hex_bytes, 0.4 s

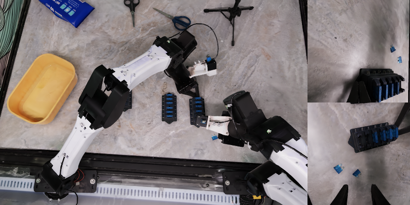R 194 769 172, -18 94 30, 20 -26 94, 34. L 124 826 295, 56 72 -40, 12 -55 -83, 0. Camera 845, -3 95 31, 100 3 0

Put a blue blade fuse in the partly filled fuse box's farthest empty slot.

7577FC9069D37284DD9D8800800800800800800FFF
